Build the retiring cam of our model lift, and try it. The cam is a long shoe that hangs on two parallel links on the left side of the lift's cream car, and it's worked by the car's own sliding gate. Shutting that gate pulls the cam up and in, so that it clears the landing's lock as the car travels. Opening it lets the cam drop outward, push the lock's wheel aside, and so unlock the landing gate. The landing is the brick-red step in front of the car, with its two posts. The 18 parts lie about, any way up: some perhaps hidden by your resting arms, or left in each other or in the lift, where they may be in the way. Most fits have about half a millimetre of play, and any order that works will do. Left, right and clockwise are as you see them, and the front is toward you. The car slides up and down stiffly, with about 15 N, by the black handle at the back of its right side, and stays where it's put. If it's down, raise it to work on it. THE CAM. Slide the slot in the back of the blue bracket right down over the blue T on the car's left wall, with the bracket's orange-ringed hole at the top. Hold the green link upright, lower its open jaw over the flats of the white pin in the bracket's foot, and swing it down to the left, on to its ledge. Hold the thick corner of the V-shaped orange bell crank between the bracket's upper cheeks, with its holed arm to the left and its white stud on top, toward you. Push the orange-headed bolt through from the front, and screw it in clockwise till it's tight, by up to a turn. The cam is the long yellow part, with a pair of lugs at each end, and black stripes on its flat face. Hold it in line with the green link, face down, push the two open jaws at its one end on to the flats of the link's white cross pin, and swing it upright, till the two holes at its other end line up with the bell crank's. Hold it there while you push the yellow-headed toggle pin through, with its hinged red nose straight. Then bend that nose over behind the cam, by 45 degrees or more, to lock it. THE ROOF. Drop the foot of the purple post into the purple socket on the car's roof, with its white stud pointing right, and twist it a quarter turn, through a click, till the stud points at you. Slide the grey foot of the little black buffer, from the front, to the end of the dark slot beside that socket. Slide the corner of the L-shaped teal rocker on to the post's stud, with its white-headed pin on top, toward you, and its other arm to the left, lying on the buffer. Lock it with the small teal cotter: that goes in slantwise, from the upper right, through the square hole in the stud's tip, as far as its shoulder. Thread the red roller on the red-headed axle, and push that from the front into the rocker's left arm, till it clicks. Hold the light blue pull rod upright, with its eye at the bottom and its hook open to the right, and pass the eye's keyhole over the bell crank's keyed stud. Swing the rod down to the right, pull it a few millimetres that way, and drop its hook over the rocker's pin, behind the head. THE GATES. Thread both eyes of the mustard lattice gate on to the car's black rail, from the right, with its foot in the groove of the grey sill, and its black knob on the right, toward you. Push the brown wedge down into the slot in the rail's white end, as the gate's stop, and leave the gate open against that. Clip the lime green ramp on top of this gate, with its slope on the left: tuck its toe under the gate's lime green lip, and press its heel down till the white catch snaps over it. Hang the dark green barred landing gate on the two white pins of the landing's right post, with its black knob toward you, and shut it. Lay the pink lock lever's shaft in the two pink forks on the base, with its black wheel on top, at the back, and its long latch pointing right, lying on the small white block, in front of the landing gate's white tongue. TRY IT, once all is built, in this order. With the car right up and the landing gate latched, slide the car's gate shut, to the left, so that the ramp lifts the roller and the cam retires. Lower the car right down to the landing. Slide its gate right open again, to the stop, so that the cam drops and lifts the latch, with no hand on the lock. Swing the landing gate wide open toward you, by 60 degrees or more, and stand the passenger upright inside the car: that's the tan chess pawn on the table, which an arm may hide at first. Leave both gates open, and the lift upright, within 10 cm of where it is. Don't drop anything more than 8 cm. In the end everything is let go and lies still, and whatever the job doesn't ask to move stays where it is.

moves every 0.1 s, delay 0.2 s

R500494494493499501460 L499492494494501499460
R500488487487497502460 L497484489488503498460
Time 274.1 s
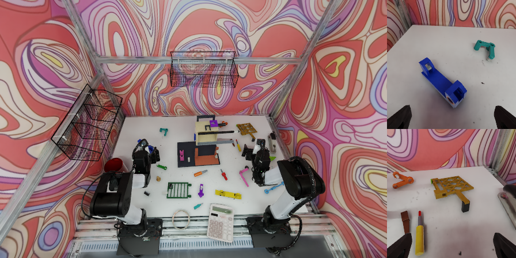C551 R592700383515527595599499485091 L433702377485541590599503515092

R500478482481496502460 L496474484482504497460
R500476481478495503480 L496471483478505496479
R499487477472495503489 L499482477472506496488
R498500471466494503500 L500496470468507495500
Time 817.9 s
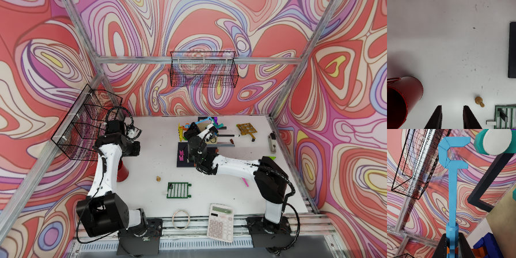C551 R502650383498500600546589501011 L427675357505591540600495501022

R507498499
R505499500
R504499500
R504499500
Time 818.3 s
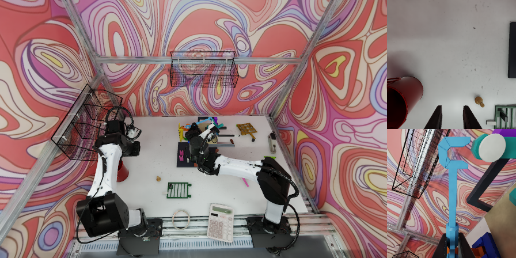C551 R503649382496501600546589501011 L427675357505591540600495501022

R504499500
R504499501
R503500501
R502500500
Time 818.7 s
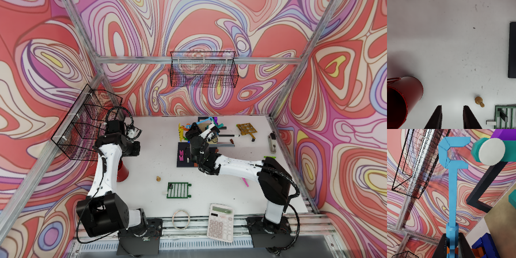C551 R504649382497501600546589501011 L427675357505591540600495501022

hold
hold
hold
hold
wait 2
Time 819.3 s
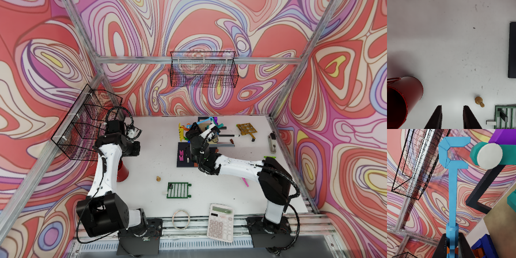C551 R504649382498501600546589500011 L427675357505591540600495501022

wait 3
L508495505501503500500
L515490511503506499500
L522482519507511498500
L527475525509514497500
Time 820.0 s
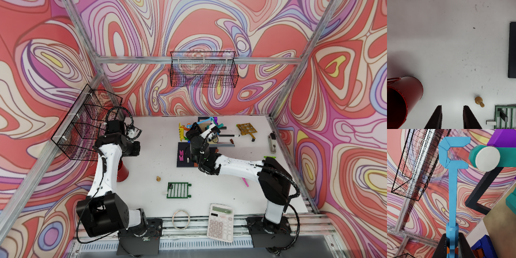C551 R504649382498501600546589500011 L428675358505591541600495499022

L532469528512518496500
L536466530513521495500
L540464528514524496500
L541463527515525496500
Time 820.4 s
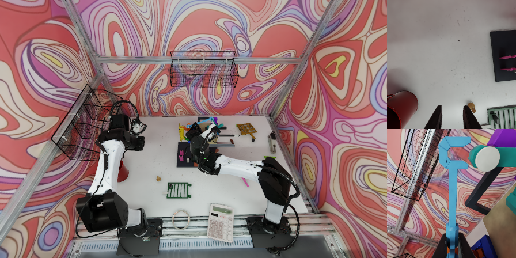C551 R504649382498501600546589500011 L437667365514587547599493485022

L542463523514526497500
L541462520514526497500
L540463517514527498500
L538465512513527499500
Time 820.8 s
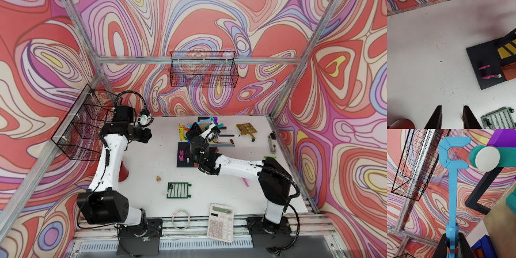C551 R504649382498501600546589500011 L448656373528579554592494461022

L537468509512527499500
L537469508511528500500
L537471508511528499500
L537472508512528499500
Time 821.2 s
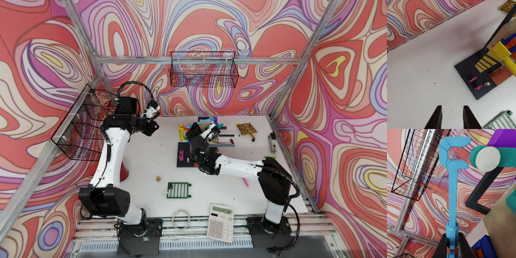C551 R504649382498501600546589500011 L457646377540573556582500442022

L538475507512527498500
L539475507513527498500
L540476508513527497500
L540478508514527496500
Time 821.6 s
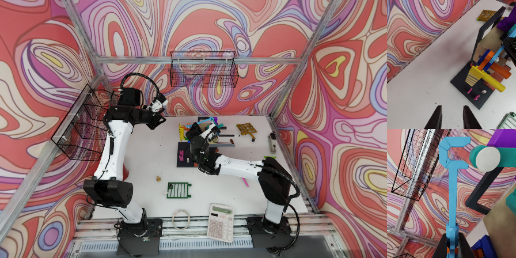C551 R504649382498501600546589500011 L468636381554565553563509423022

L540481508514527495500
L541483507514527495500
L542485508514527494500
L542487508514527494500
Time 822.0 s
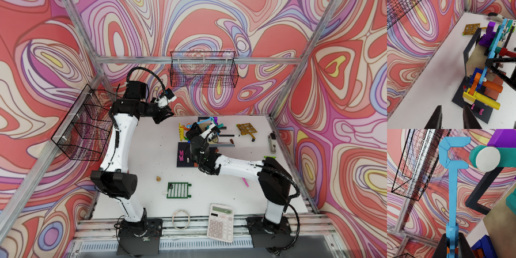C551 R504649382498501600546589500011 L479630385568557547544519412022

L542492507514527493500
L542495507514527492500
L539500506513526492500
L535501506513523492500
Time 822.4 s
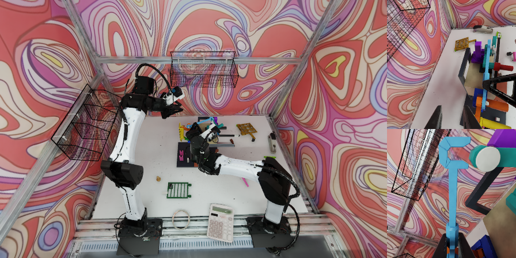C551 R504649382498501600546589500011 L491628389580549535524528407022

L529501504511520493500
L522499502509515494500
L519497501508513494500
L516499500507511494500
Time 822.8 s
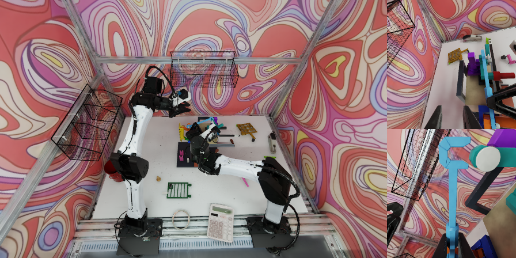C551 R504649382498501600546589500011 L499631392587542525509536407022

L516500501506511495500
L515502502505510495500
L515506503504509496500
L514507501503509496500
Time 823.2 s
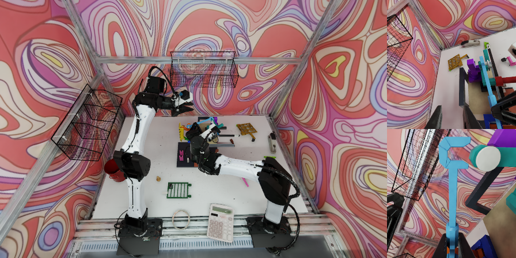C551 R504649382498501600546589500011 L502630392590538521504541409022

L513505500503509496500
L510505500502507496500
L508503500501506497500
L507501499501505497500
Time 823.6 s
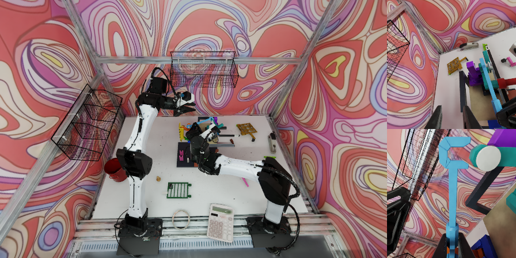C551 R504649382498501600546589500011 L504632393591537517500542409022

L506500499501504497500
L506502498500504498500
L506502498500504498500
L505503498499503498500
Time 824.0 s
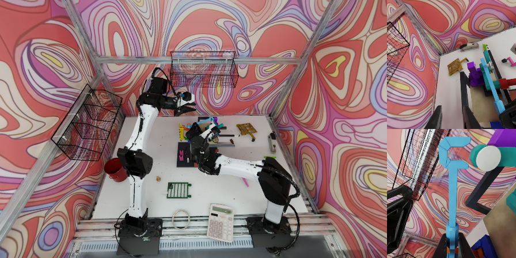C551 R504649382498501600546589500011 L505631393592536517499544410022

L503502499
hold
hold
L500502501
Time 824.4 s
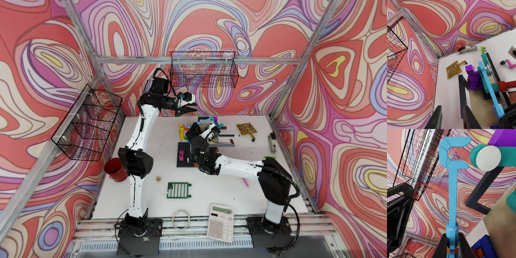C551 R504649382498501600546589500011 L506632392593534514498544410022

L500502501
L500502501
L500502501
hold
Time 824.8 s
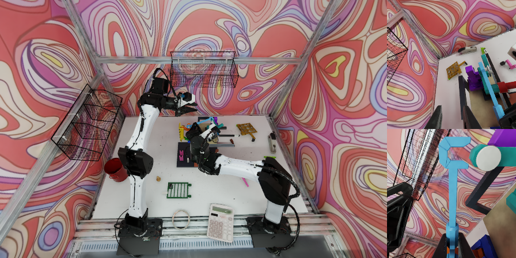C551 R504649382498501600546589500011 L506632392593534514498544410022

hold
R500500501500503502490
R501501501501505505490
R501501501501505505490
R501501500501504504490
R501500500501504503490
R500500500500503502490
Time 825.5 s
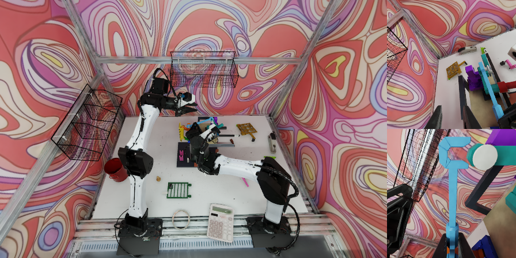C551 R504649382499500600544590500011 L506632392593534514498544410022

R500500500500503502490
R500500500500503502490
hold
hold
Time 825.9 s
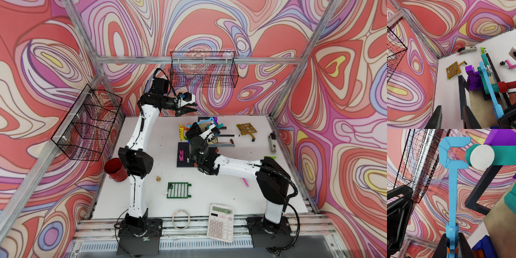C551 R504649382501500600543590500011 L506632392593534514498543410022

hold
hold
hold
R501501500500500502490
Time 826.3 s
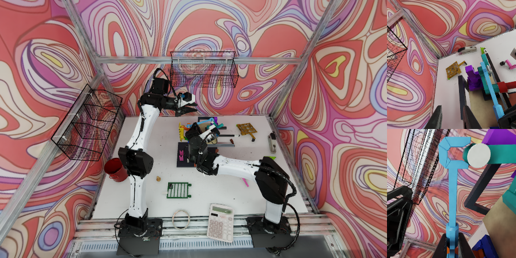C551 R505649382503499600542591499011 L506632392593534514498543410022

R501503499500500504490
R501505499500499506490
R501506499500499508490
R501506499500499506490
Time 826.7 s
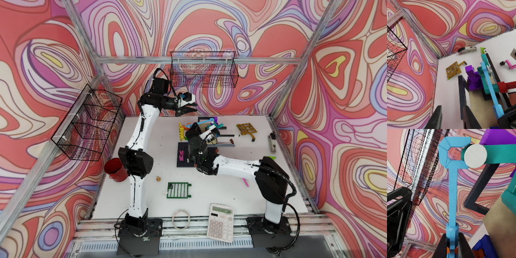C551 R505650382503500600540592499011 L506632392593534514498543410022

R501505499500499504490
R501504499
R501504499
R501504499
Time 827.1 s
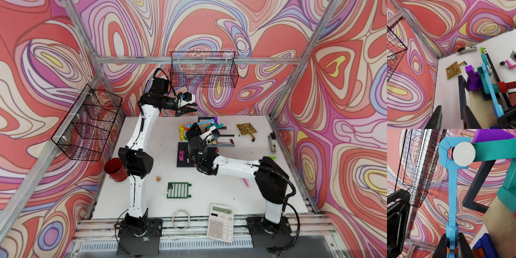C551 R505650382503500600536593499011 L506632392593534514498543410022

R501504499
R500503499
R500503499
R500503500
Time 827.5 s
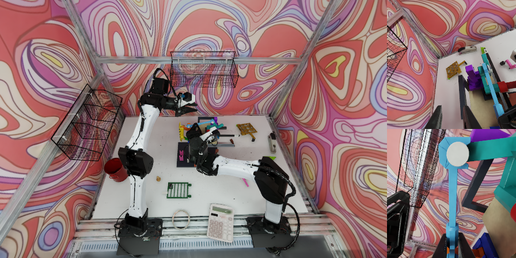C551 R505650382503499600533594500011 L506632393593534514498543410022

R500503500
R500502500499499497490
R500502500
R501502500
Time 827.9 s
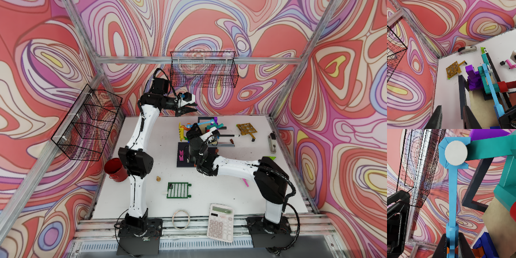C551 R505651382502499600533594500011 L506632393593534514498543410022

R501502500
R501502500
R501502500
hold
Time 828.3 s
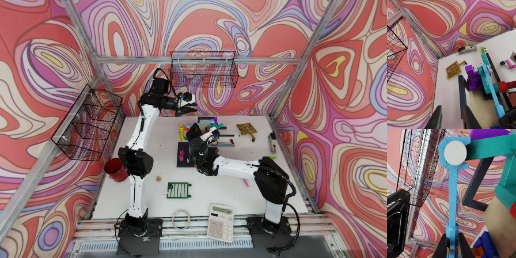C551 R505651382502499600533594501011 L506632393593534514498543410022

R501501500499501498514 L489501503497495501500
R501501500499501499509 L478501506494489502500
R501501500500501499507 L466500505491483503500
R500497500 L457489502492478503500
R500498500 L453476495494476502500
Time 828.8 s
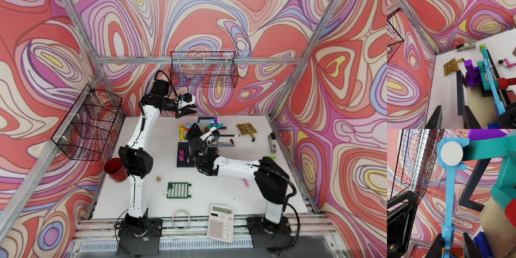C551 R505652382502500600537593499021 L503640395591539516502533406022

R500498500 L455471491496476502500
R500498500 L457474487495477503500
R500498500 L458481486493477503500
R500498500 L458489482490476504500
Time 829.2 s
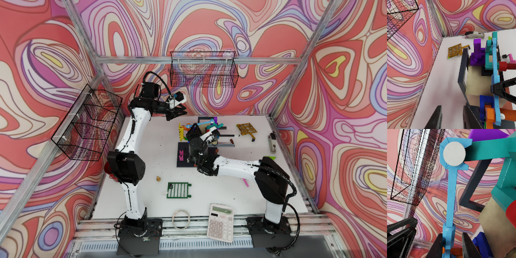C551 R505652382502500600537593499021 L490637393584545532523524406022

R500498500 L458493477488476504500
L460493471488476505500
L460493467488476505500
L462496462488476505500
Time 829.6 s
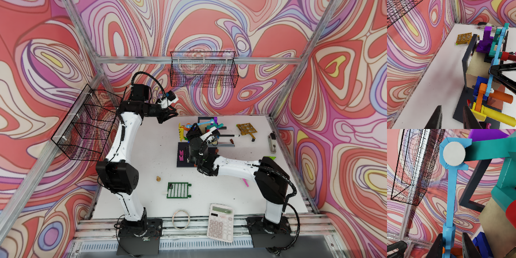C551 R505652382502500600537593499021 L478637388573553543543513411022

R499498500 L463499460488476505500
L472499470491482504500
L473501470491482504500
L472505469490481505500
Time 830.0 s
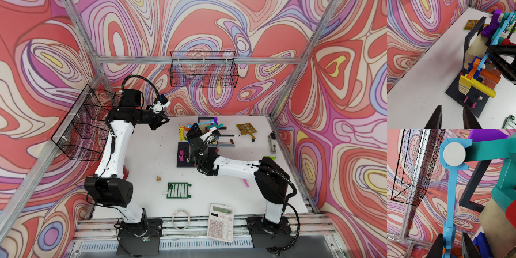C551 R505651382503500600537593499020 L469638378560562550561505421022

R498499500 L476506472491484504500
R498499500 L474505469491483505500
R498499500 L472509468491481505500
R497499500 L477508473492485504500
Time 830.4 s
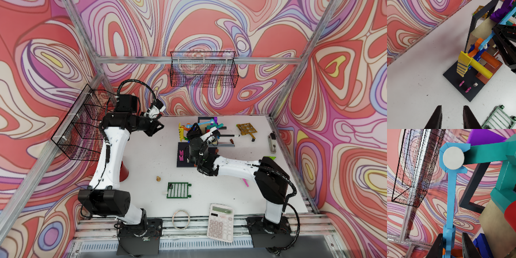C551 R506651382503500600536593499020 L463641371550570551572500430022

R497499500 L475512476492483504500
R498499500 L473516480492481504500
R498499500 L467526482490478504500
R498499500 L465528486490476503500
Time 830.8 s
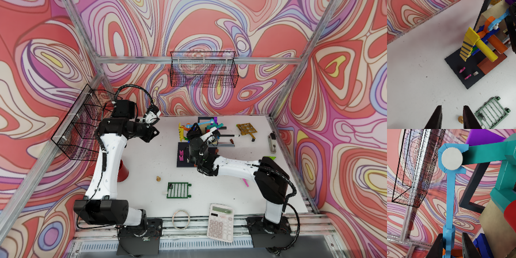C551 R506651382503500600535594499020 L457648364539577550582496442022

R498499500 L472517492494481503500
R498499500 L472516496496482503500
R498499500 L470516498497481503500
L472514498498483503500
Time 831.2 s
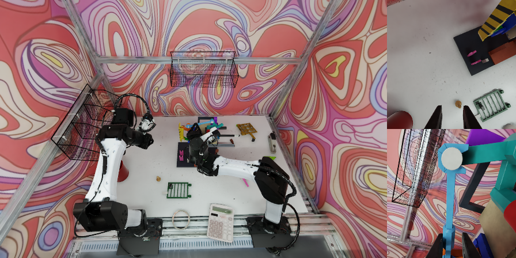C551 R506651382503500600535594499020 L449658361529584545591492458022

L470516498498482503500
L470514499499483504500
L471513498499483503500
L474510498499485503500
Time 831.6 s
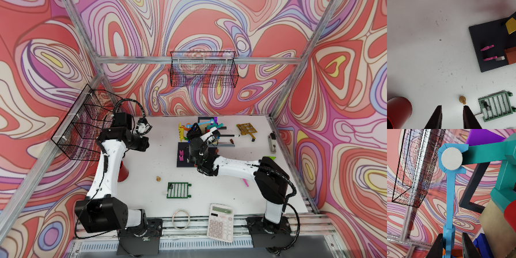C551 R506651382503500600535594499020 L440667360519589542597491477022

L478507498500487503500
L480506498501489503500
L482505497500490503500
L486501498501493503500
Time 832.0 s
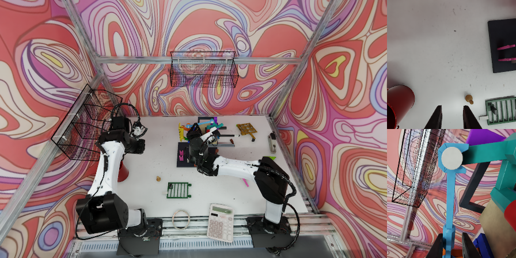C551 R505651382503500600535594499020 L434673359512591540599492489022

L487498499502494503500
L487499499502495502500
L486500498501495502500
L486499498501495502500
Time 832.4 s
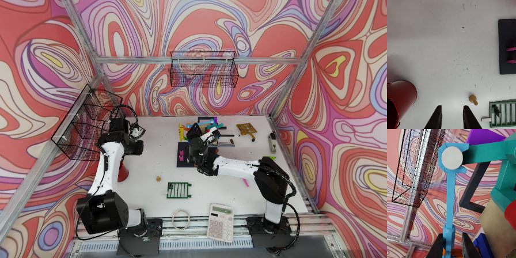C551 R505651382503500600536593499020 L432675358509592539600493495022

L488500498501495502500
L489500498501496502500
L492499498501497502500
L493497499502498502500
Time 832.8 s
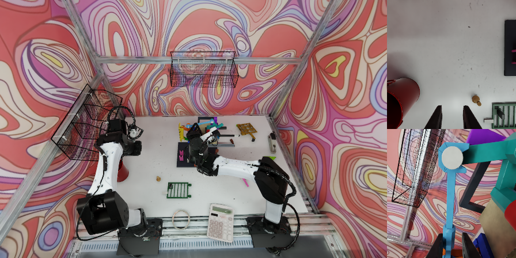C551 R505651382503500600536593499020 L429676358507592538600493498022

L494497500502498502500
L494497500502498502500
L495496499502498502500
L496496499
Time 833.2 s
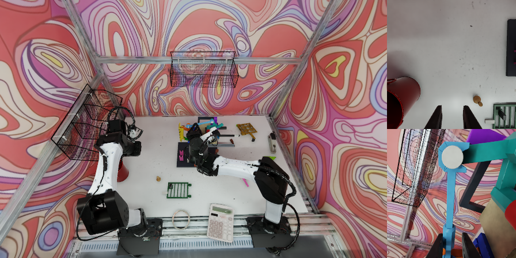C551 R505651382503500600536593499020 L429676358506592538600493499022

L497496499
L498495499
L499496499
L500498500
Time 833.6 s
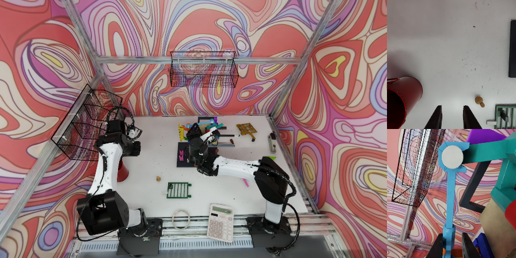C551 R505651382503500600536593499020 L427676358505592539600495501022

L501499500
hold
hold
R500500492
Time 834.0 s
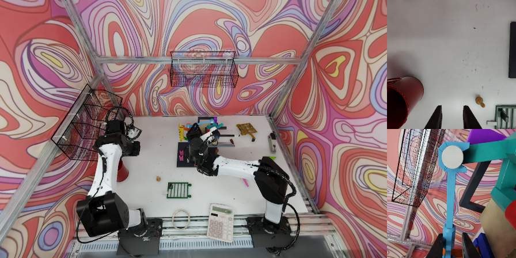C551 R505651382503500600536593499020 L427675358504591540600495501022

R500500486
R501500482
R502500483
R504499483
R507498484
R508494484
R508491484
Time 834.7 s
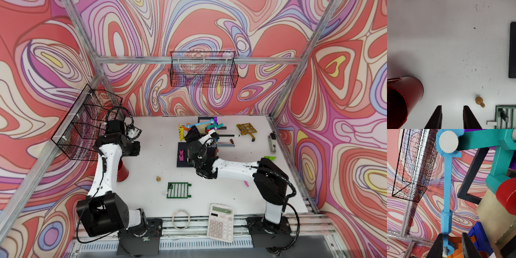C551 R503654379502500600537593499020 L427675358504591540600495501022

R509489484501501503500
R509490484501502503500
R509491486
R508492489
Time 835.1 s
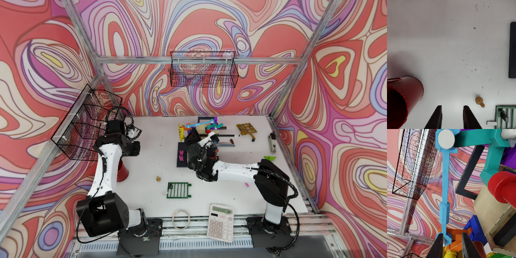C551 R503653376502501600537593499020 L427675358504591540600495501022

R509493492
R509492493
R509492493
R509493493
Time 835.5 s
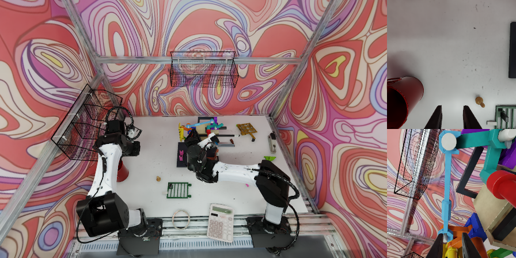C551 R503653375503501600537593499020 L427675358504591540600495501022

R507493494
R504495496
R501498499
hold
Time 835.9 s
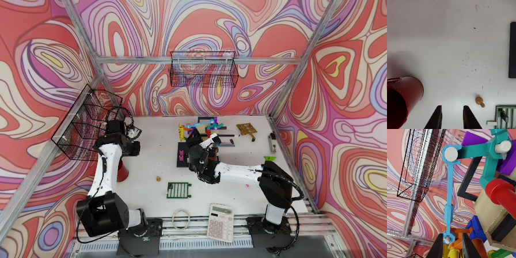C551 R505651373504500600535594499020 L427675358504591540600495501022

hold
hold
R502493497501496500530
R505484494502493501530
R506471491505488503516
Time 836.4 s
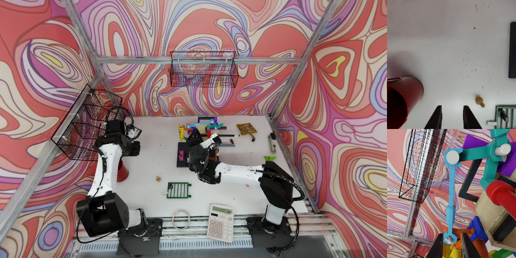C551 R506651373504500600535594499027 L427675358504591540600495501022

R505460490507484505500
R504455490510481506500
R502455490512479505500
R501455492514478505500
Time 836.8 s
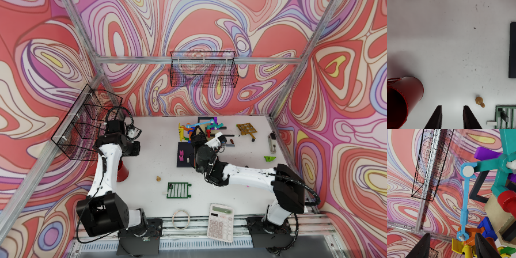C551 R509641368492494599528596508050 L427675358504591540600495501022

R501454493515478506500
R501452494517478507500
R501452495519478507500
R503453500520478507500
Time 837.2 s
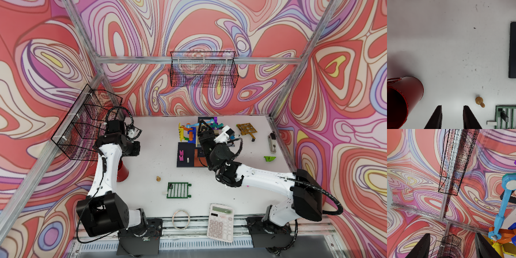C551 R512627366475481595515596524050 L427675358504591540600495501022

R504454503521478507500
R511455511522478506500
R517456516523477505500
R521465519520480502500
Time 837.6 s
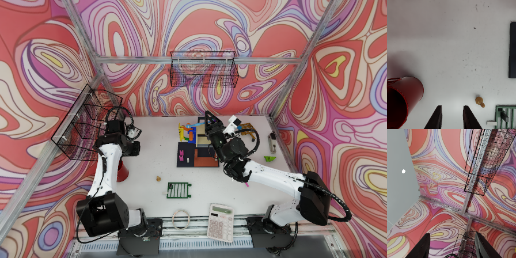C551 R516615370462462585503591542050 L427675358504591540600495501022

R519474520516482498500
R515483520513483495500
R504492515509486495500
R506501516505488493500
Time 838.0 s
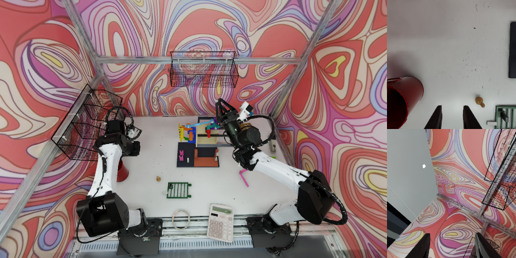C551 R529606379455449573495583555050 L427675358504591540600495501022

R512506518503491492500
R520508523502492491500
R516507521501494493500
R515511519499494492500
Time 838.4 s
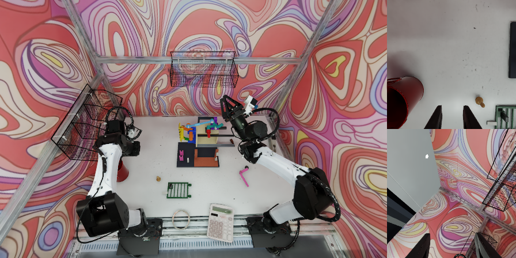C551 R534607383447450569496582557050 L427675358504591540600495501022

R517515518497494492500
R524519522496494490500
R520518521496496492500
R518523520493496492500
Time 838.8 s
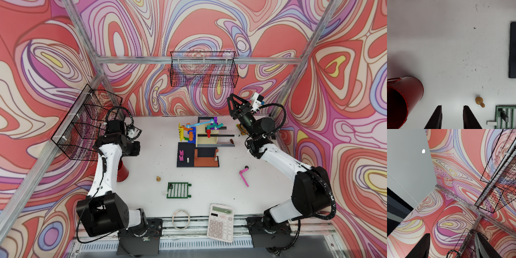C551 R544610389442454567500583556050 L427675358504591540600495501022

R519526517492495492500
R524529517491494491500
R522526517492496493500
R520533515489495493500
